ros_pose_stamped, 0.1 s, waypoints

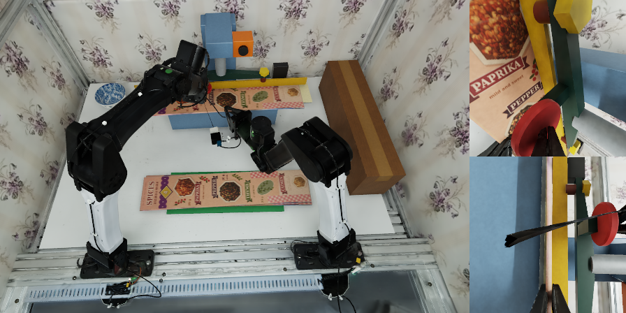R 458 -26 144, 84 55 -2, 2 0 100, 4. L 490 50 226, 68 -19 -71, 69 -16 70, 0. Camera -145 -25 840, 52 -2 -86, -4 -100 0
right_pose: {position: {x: 0.4576, y: -0.0261, z: 0.1435}, orientation: {x: 0.341, y: 0.626, z: 0.617, w: 0.332}}
right_gripper: {position: 0.0035}
left_pose: {position: {x: 0.4902, y: 0.0502, z: 0.2255}, orientation: {x: 0.726, y: 0.572, z: 0.224, w: 0.309}}
left_gripper: {position: 0.0000}

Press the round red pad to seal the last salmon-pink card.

right_pose: {position: {x: 0.4648, y: -0.0316, z: 0.1365}, orientation: {x: 0.360, y: 0.624, z: 0.610, w: 0.329}}
right_gripper: {position: 0.0000}
left_pose: {position: {x: 0.4833, y: 0.0541, z: 0.2169}, orientation: {x: 0.735, y: 0.576, z: 0.213, w: 0.287}}
